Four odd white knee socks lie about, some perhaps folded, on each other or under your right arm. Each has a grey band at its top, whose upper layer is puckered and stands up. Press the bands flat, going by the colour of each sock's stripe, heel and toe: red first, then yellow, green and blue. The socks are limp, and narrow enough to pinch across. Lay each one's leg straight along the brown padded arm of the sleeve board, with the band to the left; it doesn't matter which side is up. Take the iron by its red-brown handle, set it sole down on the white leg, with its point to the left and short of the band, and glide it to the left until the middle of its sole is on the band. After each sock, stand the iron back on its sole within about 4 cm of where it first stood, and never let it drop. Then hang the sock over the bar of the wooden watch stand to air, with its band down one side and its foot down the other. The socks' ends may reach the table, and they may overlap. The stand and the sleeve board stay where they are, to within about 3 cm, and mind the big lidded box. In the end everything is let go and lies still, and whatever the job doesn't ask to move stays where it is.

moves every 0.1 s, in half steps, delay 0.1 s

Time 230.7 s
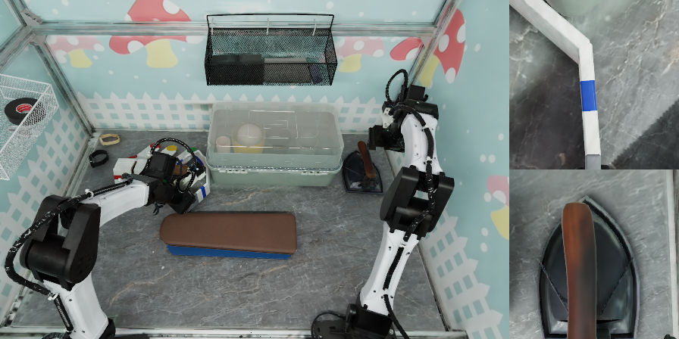C552 R603679410503593537600500490067 L456706379536586536573498432006

L490438465469492505495
L491434467469492505495
L493430467471490505495
L495428471477488504495
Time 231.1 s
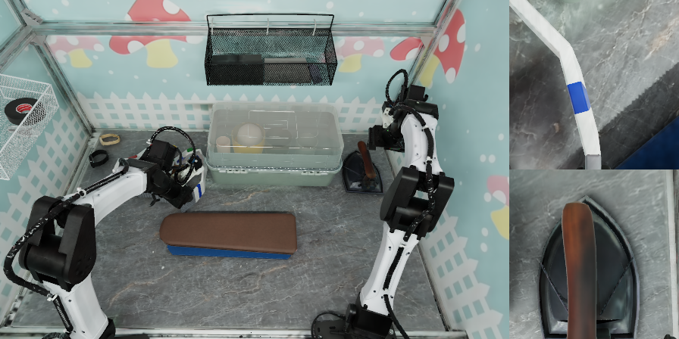C552 R603679410503593537600500490067 L455697376533591525577490436006

L498428466483482504495
L500426464489478507495
L500416460495474508495
L498398462505472507495
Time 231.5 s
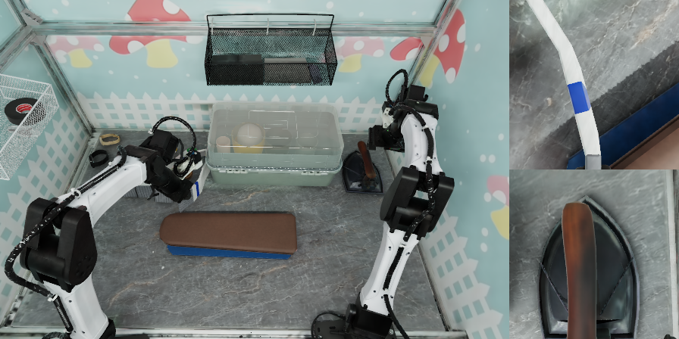C552 R603679410503593537600500490067 L456691371527594519582487445006

L493394455507470507495
L490400447507468507495
L490418445505470507495
L488436446503474506495
